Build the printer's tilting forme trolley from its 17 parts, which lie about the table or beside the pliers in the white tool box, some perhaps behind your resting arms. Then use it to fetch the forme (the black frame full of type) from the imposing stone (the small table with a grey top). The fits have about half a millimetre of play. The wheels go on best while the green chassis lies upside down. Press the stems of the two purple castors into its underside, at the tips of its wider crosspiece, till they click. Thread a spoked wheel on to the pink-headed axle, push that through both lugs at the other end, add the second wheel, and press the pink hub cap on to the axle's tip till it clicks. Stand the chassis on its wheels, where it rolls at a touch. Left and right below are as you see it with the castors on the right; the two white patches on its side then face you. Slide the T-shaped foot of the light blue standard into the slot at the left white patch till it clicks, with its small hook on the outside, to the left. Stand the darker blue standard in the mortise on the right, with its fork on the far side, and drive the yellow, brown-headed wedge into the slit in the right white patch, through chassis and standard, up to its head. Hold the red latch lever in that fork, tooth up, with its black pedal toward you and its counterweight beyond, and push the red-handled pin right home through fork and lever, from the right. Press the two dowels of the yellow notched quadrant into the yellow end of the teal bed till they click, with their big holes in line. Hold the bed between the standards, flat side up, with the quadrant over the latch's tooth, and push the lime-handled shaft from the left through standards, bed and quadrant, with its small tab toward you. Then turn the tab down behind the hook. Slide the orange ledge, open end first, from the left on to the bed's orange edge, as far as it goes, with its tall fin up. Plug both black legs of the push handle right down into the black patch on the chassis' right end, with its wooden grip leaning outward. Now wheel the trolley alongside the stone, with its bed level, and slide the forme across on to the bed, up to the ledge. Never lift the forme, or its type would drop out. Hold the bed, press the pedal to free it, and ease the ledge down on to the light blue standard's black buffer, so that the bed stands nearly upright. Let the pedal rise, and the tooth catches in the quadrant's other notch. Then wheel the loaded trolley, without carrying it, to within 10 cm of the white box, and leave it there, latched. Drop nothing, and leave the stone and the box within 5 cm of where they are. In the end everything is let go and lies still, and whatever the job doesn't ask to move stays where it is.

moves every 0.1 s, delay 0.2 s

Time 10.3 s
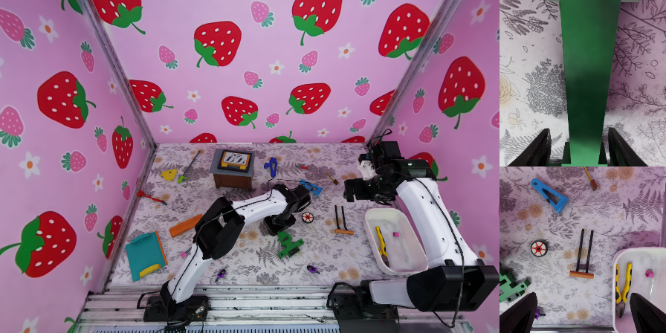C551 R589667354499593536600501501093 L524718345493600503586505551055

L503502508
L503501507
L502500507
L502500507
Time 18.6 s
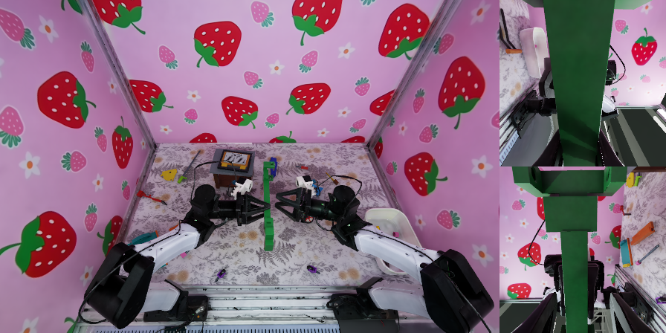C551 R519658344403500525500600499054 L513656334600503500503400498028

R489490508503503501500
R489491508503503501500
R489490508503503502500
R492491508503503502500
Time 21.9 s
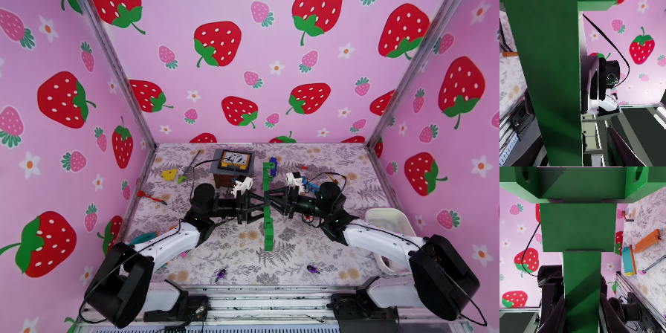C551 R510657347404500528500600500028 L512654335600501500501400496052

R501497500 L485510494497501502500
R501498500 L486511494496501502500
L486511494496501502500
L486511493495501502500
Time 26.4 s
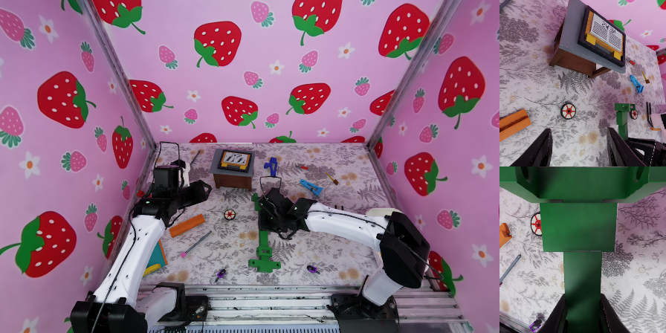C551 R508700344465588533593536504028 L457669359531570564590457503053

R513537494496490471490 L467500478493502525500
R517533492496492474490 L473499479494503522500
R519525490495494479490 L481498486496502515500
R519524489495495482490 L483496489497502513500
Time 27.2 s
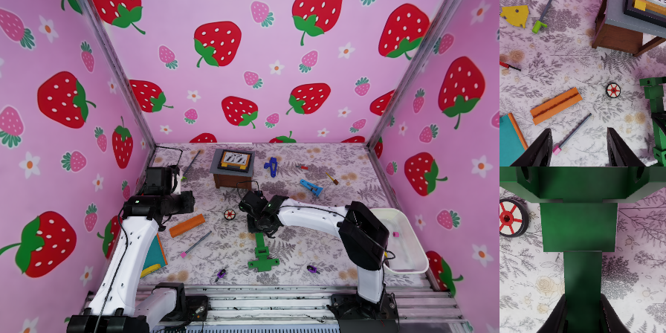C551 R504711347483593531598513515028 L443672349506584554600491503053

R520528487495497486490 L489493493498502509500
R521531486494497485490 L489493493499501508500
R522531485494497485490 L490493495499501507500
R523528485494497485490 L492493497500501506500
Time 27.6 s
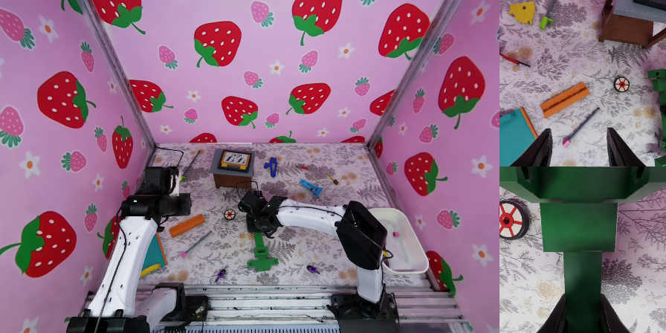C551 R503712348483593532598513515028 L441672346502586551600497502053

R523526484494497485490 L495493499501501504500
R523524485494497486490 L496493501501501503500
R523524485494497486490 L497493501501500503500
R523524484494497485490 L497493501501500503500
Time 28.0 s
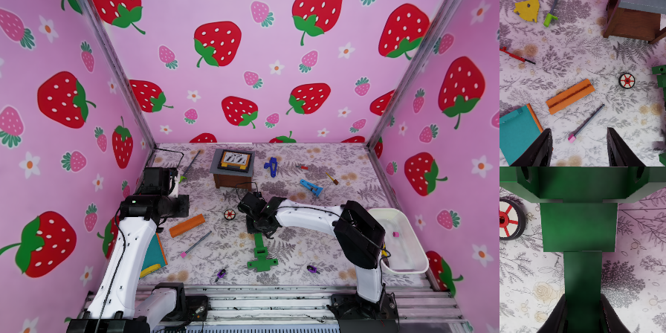C551 R503713348483593532598513515028 L439672345499587549600500501053

R522521485494498486490 L498494502
R519515487495498489490 L499497501
R516507490496499492490
R511502494498500495490
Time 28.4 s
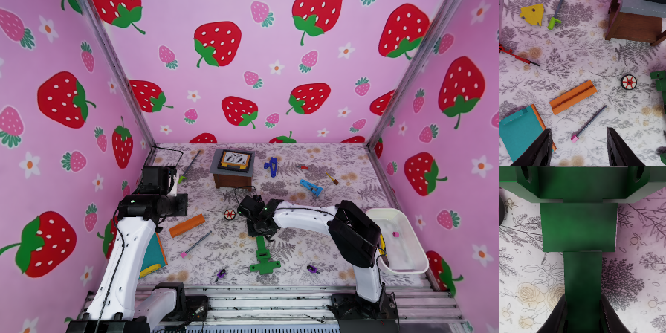C551 R505718346489595529598507517028 L438670345497586551600503501053

R507500497499500497490
R503499498
R501499499
hold
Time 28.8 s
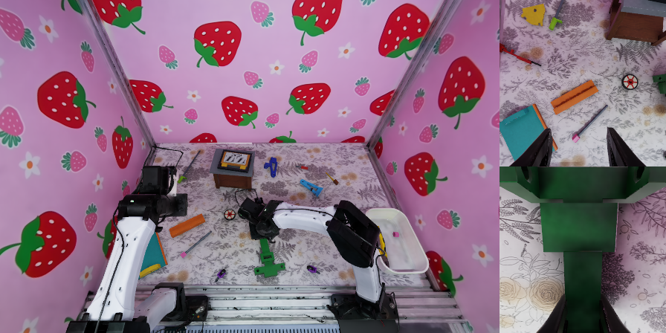C551 R508719344494596527598501517028 L438670345497586550600503501053

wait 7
R499498500
hold
R499498501
hold
R499498501
R499501501
R499504501
R499506500
R499508500
R498507501
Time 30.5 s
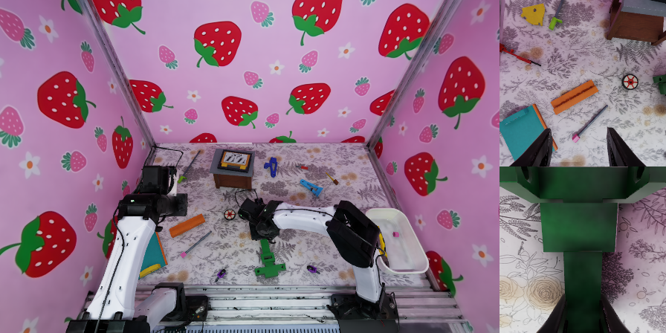C551 R509720344495596527598501517028 L438670345497586550600503501053

R498505501
R498504501
R499505500
R499504500
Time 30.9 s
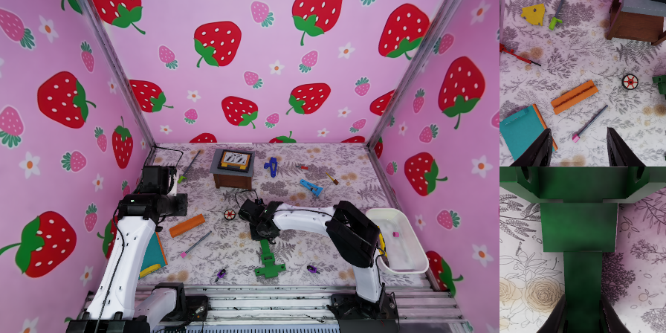C551 R509721344494596527598501517028 L438670345497586550600503501053

R499504500
R499504500
R499504500
R499504500
R499504500
R499504500
R499504501
R499504501
R499504500
R499504500
R500500500
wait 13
R500500500500500500515
R500500500500500500515
R500500500500500500513
R504501497
R507501496498500497500
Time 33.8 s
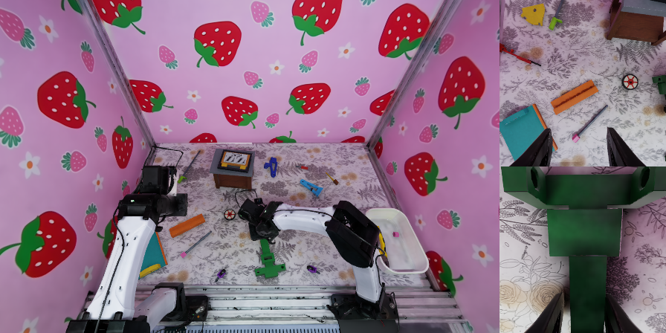C551 R507720345492595529598503517041 L438670345497586550600503501053

R507501495498500497500
R507501496498500497500
R506501496498500497500
R504501498
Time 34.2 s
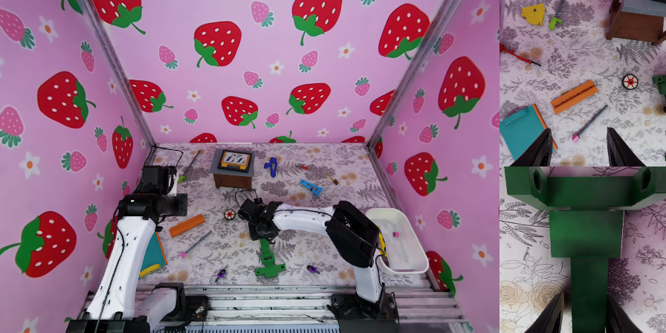C551 R507721344492596528598503517041 L438670345497586550600503501053

hold
hold
hold
R498499501
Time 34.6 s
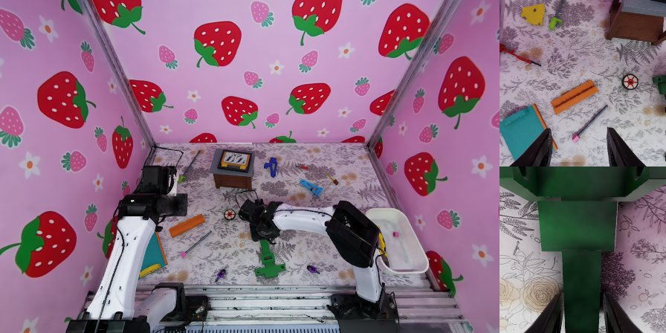C551 R509721343495596527598501517041 L438670345497586550600503501053

R498499501
R498498501
R498498501
R498499501
R498499501
R498499501
R498499501
R499499501
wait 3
R499492499 L513503508501507499492
R500484499 L526507516501513498492
R500485499 L524507515501513498500
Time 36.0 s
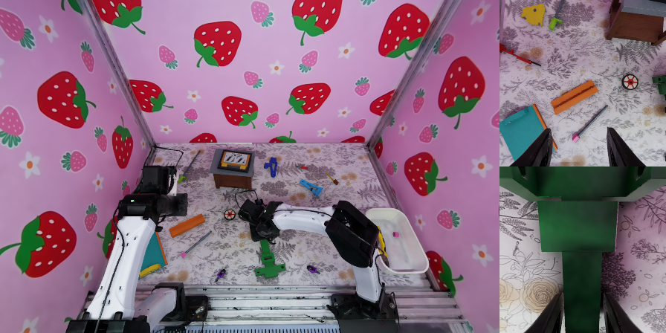C551 R509721343495596527598500517041 L438670345497586550600503501051

R501480498 L529508516501515498500
R502476496 L532508516502518497500
R501475497 L531508514502517498500
R506469502502501503500 L535510514502518497500
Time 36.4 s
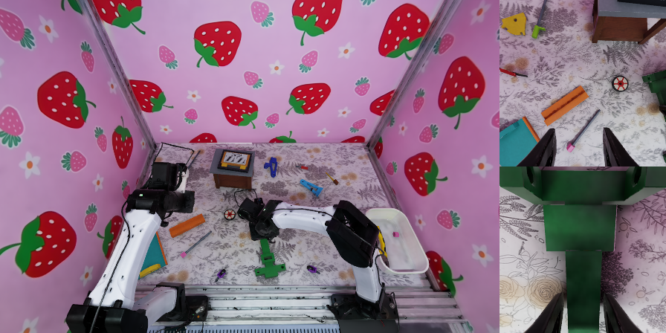C551 R509719343496596526598500518041 L445672350504586551599502489045

R512466508503501504500 L539511513502519497500
R513468509503501504500 L535512510501518497500
R519469513503502504500 L537514508501519497500
R525472515502501503500 L540514507501520497500
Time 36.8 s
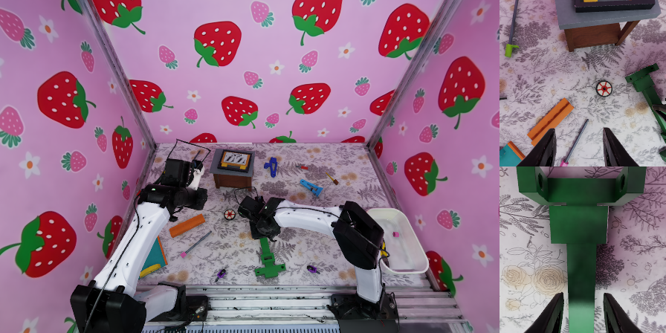C551 R509714343495596527598501518041 L456673355515585551596501471045

R524476512 L537514505501518497500
R527476511501500502500 L540516503500519497500
R529477508 L540516502501520496500
R526480505500499501500 L537515500500518497500
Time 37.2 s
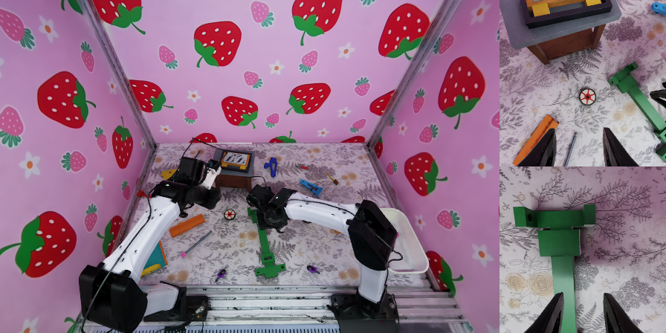C551 R515706349493595530599502514041 L467676358526583549589499455045

R528480504500499502500 L540517497500519497500
R530480505501500502500 L542517496501520496500
R528482503 L538516495501518496500
R529480504 L539517493501519496500
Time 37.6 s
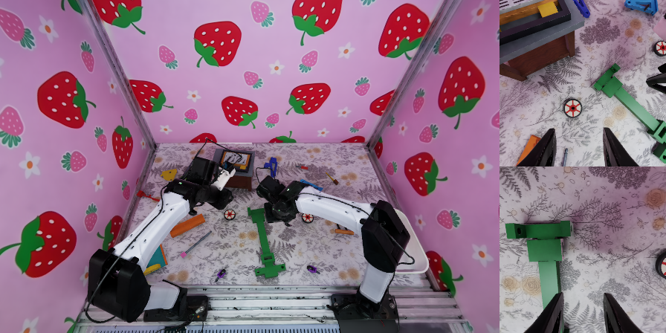C551 R524700353493595531599503513041 L480680360537582544578498438045

R530480503501499502500 L541517491501520496500
R528483501 L538516490501519496500
R530482500501499502500 L539518487500519496500
R530482499502499502500 L539518485501520496500
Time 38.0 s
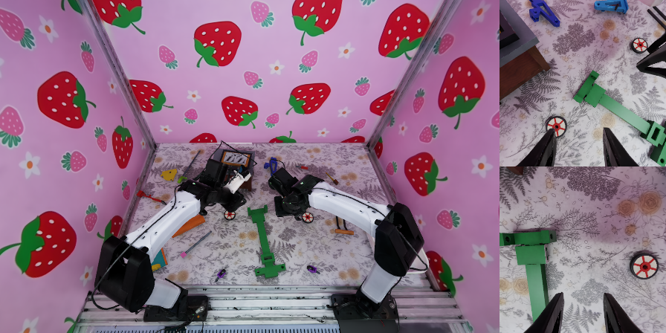C551 R531696356493594533599504511041 L490683359546580539568497427045

R527484498 L537517485501519496500
R529483498502499502500 L538518482500519496500
R530483498502499502500 L538518480500520496500
R528485496 L535517480500519496500
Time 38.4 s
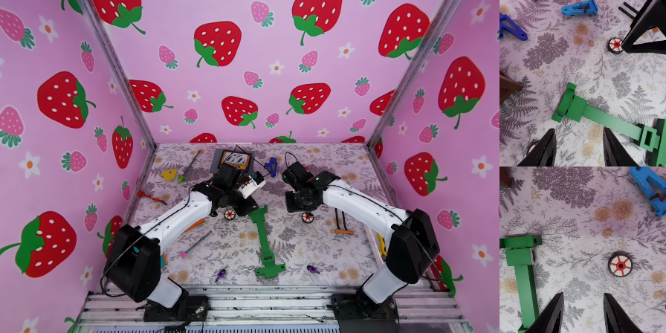C551 R539690358492593535599505510041 L502687356554578532554497416045

R529484495502499501500 L535518477501519496500
R529484494502499501500 L536518475501520495500
R528487493 L533517475500519495500
R530486492502499501500 L533519473500519495500
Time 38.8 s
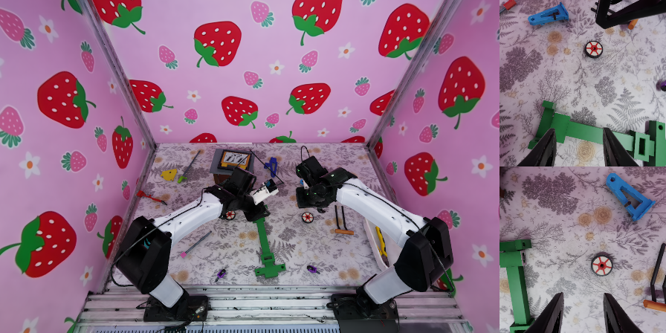C551 R548686359492593537600505508041 L513690352562575523538497408045

R530486490503499501500 L532519471500520495500
R527488490 L530518470500519495500
R527487489503499501500 L530518467500520495500
R528487489503499501500 L529519465500520495500
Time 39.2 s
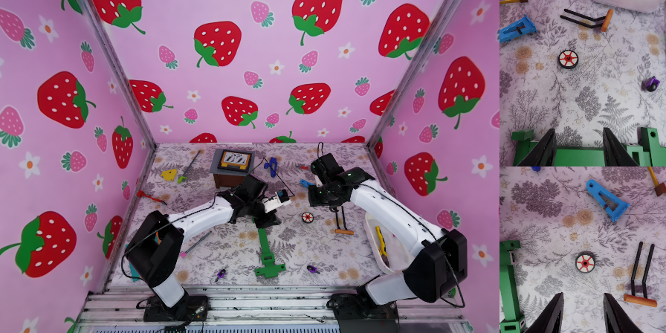C551 R558681359493592540600505506041 L523695345568572513521498402045

R526490488 L526518467500519495500
R527488486503499501500 L525519463499519495500
R526489485503499500500 L524520462499519495500
R525491484503499500500 L522519462499519495500
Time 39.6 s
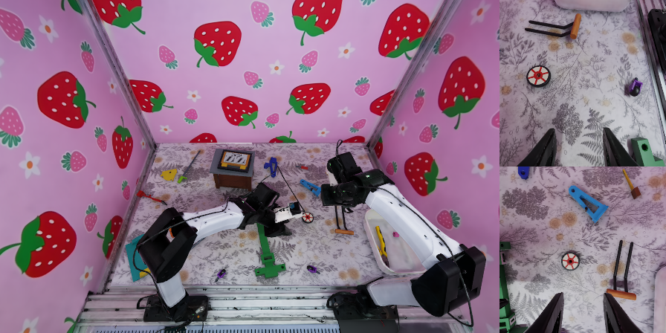C551 R568676357495590543600504504041 L534699336572569501501500400045

R525490484504499500500 L522520460499520495500
R523492483504499500500 L519519460499519495500
R521493484503499500500 L516517462499518495500
R514495487502498500500 L510514469499514496500
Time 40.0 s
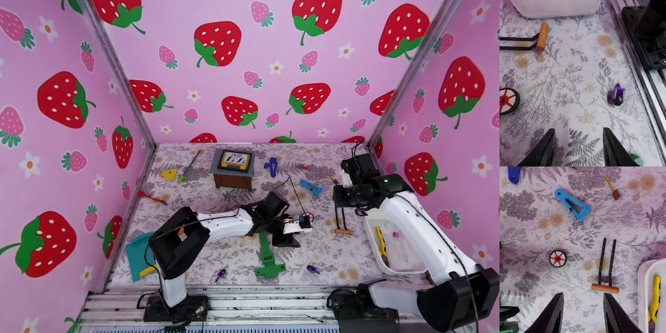C551 R576673354497588546600503501041 L541703328574566490486501401045

R511496488502498500500 L506513473498512496500
R509498488 L504512476498510497500
R509498488502498500500 L503513476498510498500
R508498489 L502513477497510499500
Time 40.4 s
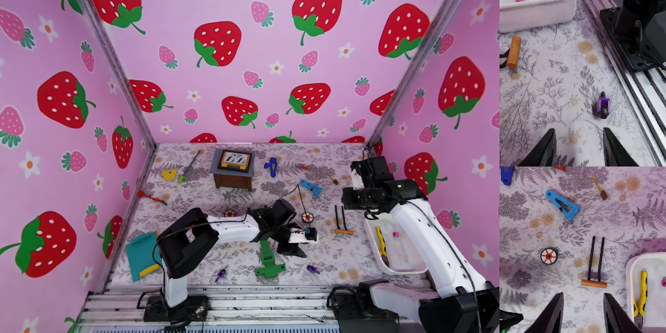C551 R582671351499587548600501501041 L546705320575563482474504403045

R506499490502498501500 L500513479497509499500
R505499491 L500512481497508499500
R504499492502499501500 L500511481497507499500
R504499492 L499511481497507499500
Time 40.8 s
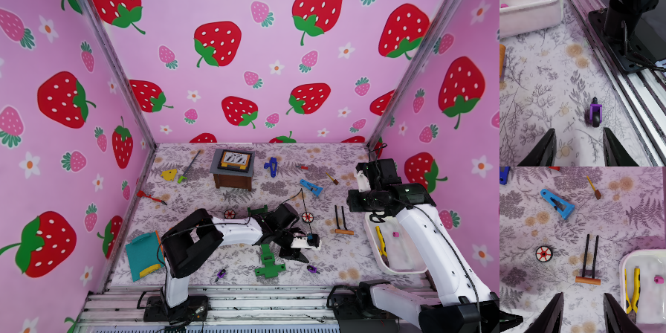C551 R585670349500587549600500500041 L548707317576562478468505405045

R504499492 L499512481497507500500
R503500494 L497512484497506501500
R500501495 L496511486497505501500
R498501496 L495509489497504501500
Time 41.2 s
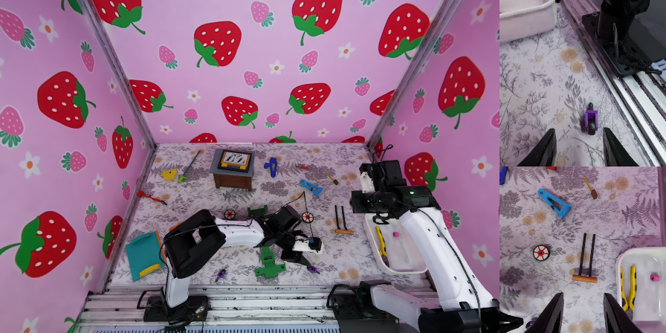C551 R587669348501587550600500500041 L550707314576560475465506407045

R498501496 L495509490497504501500
R498501496 L494509489496504501500
R498501497 L494509489496504501500
R499500498 L495509491497503501500
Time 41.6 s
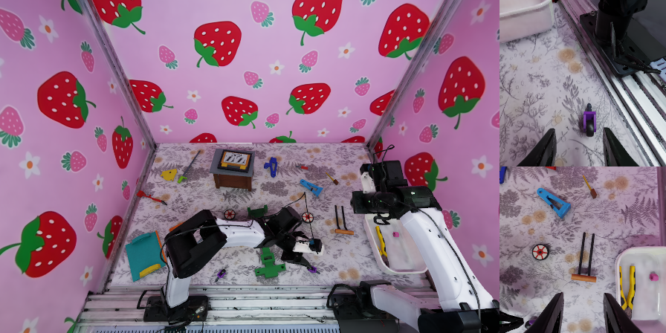C551 R587669347500587550600500500041 L550708313576560474464506407045

L496506494498502501500
L499502497
hold
R500499502
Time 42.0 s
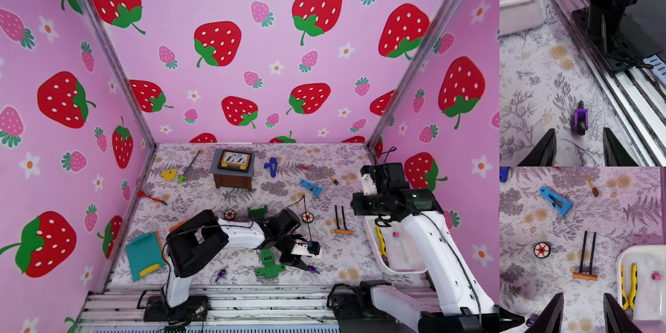C551 R587669346499586550600501501041 L548710311574560471461503408045

R500499502
hold
hold
hold
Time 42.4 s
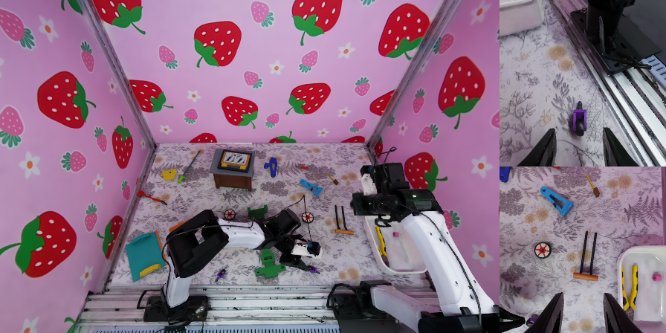C551 R587669346498586550600501501041 L548710311574560470461503408045

hold
L501503500
L502506499
L503508499
L503509499
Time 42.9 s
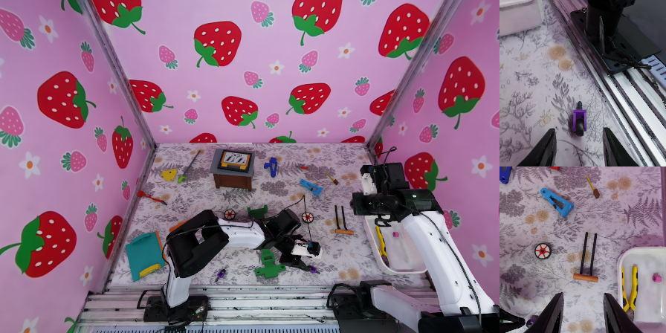C551 R587669347498586551600501501041 L549710311574560470461503408045

L501507500
L501507501
L502508501
L503510500
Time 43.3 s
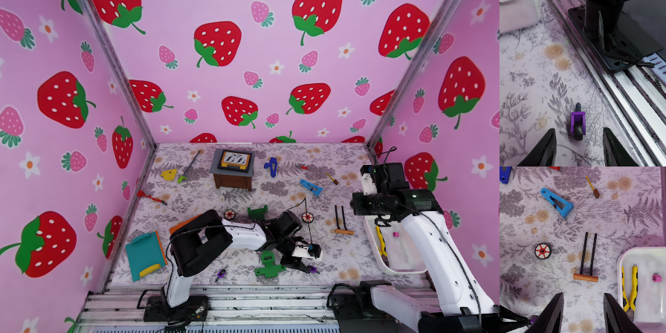C551 R587669347498586551600501501041 L549712310574560470460503408045

L503511500500498501500
L501508501
L502507501500497501500
L502508502500497501500
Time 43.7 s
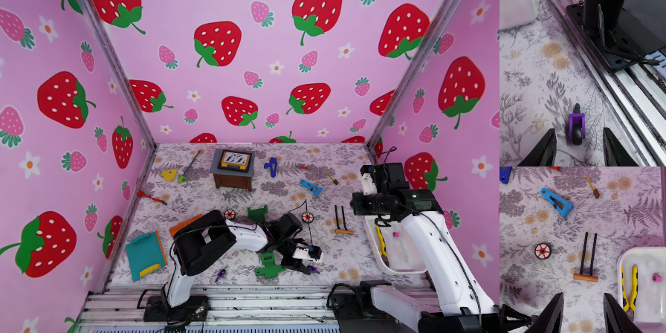C551 R587669347498586551600501501041 L550715309574560469459503409045

L503510502500497501500
L503512502500497502500
L502509503501497501500
L503508503501497501500
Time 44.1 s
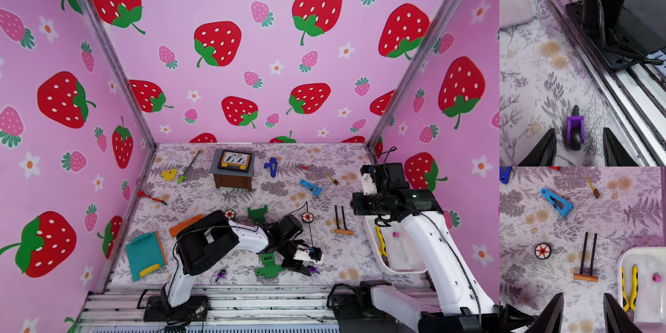C551 R587669347498586551600501501041 L551716309574559469459503409045

L504508503501497501500
L504510503501497501500
L504511503501497501500
L504507504501497501500
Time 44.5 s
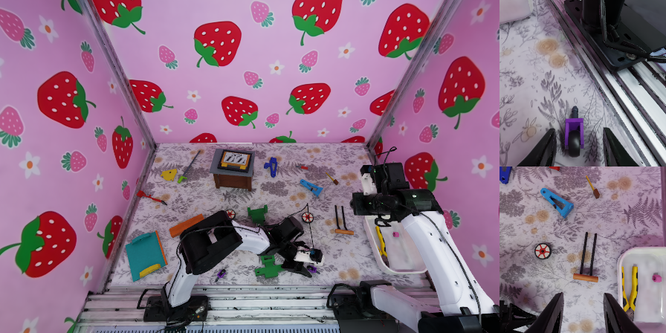C551 R587669347498586551600501501041 L552719308574560468459502409045

L503503505501497501500
L502501505501497501500
L502500505501497500500
L502500505501497500500
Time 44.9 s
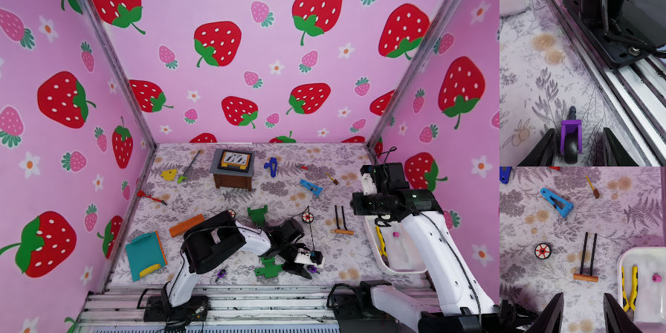C551 R587669347498586551600501501041 L552721307574560468459502409045

L502500505501497501500
L502501505501497501500
L501501504
L501500502
hold
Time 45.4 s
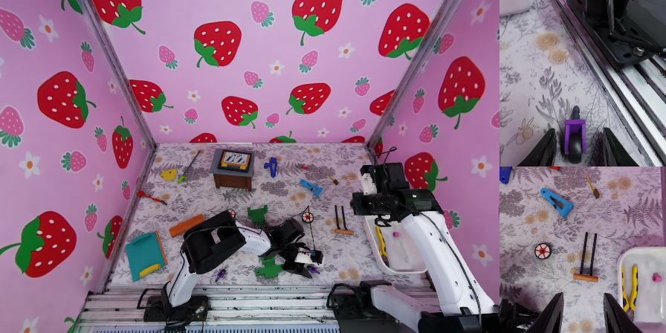C551 R587669347498586551600501501041 L552721308574560470461502408045

hold
hold
L501499500500500499460
L501499500500500499460
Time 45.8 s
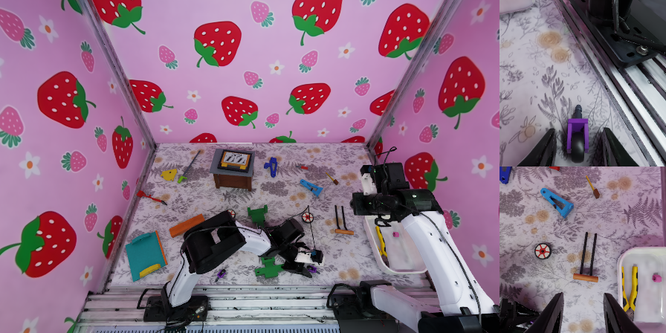C551 R587669347498586551600501501041 L552721309574561471462502408045

L501499500500500500478
L500500499500501500484
L500500499500501500484
L500500500500500500484
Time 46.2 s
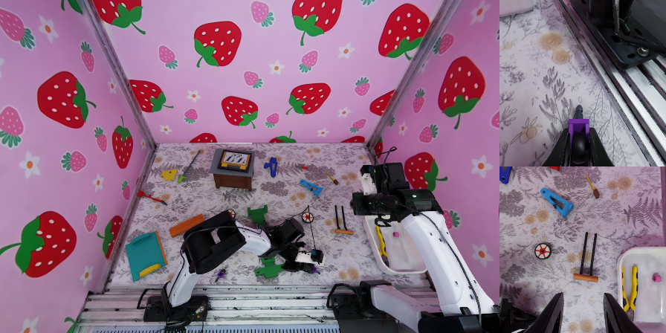C551 R587669347498586551600501501041 L553721309574561471462503408017

hold
L500489500
L500477500
L500477501501499505490
L501477502502497509490
L500482503504497511490
L495490503504496514490
L490496503503496515490
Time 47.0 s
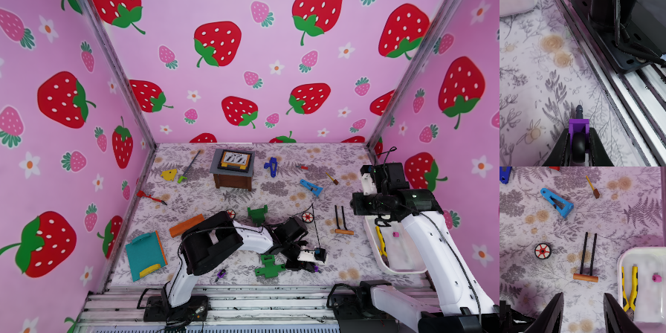C551 R587669347498586551600501501041 L554718309571564472463501407017

L489497503504496515490
L488496502504496514490
L488495502504496514490
L487494502504497514490
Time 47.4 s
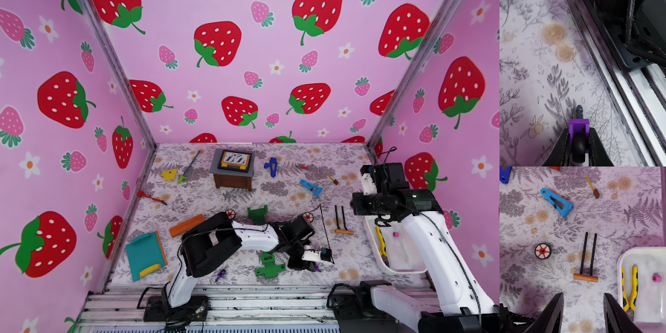C551 R587669347498586551600501501041 L553717310563574476466499406017

L487493503505497514490
L486493502505497514490
L483494501505497515490
L481494501505497516490
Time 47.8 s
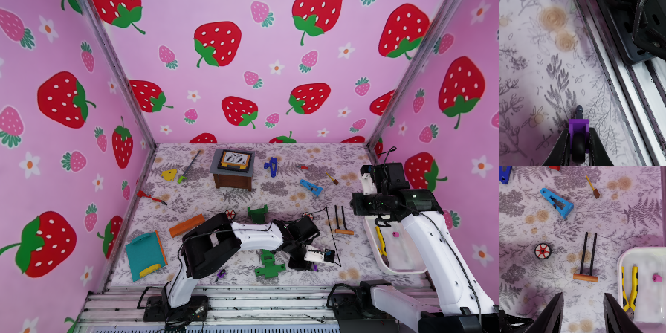C551 R587669347498586551600501501041 L551717310553582481468499405017

L480494501505498516490
L479493502505498516490
L478494501505498516490
L476495500505498517490
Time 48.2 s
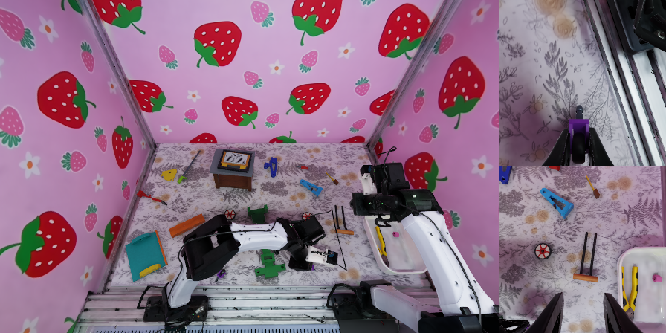C551 R587669347498586551600501501041 L548715310543589486469499405017

L475495500505498517490
L471493500506499519490
L468492501506499520490
L465490501507500522490
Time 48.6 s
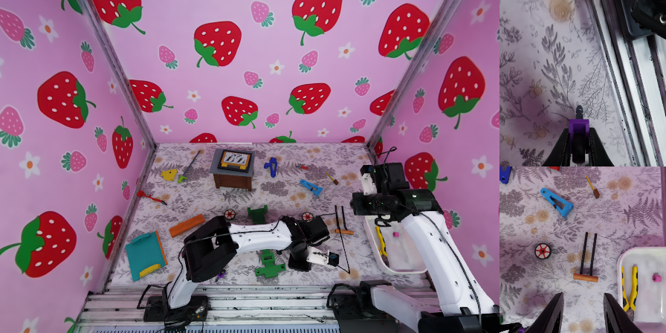C551 R587669347498586551600501501041 L544712310530595491470501405017

L462488501508500524490
L459487500508501525490
L456485500508501525490
L454484501509501526490
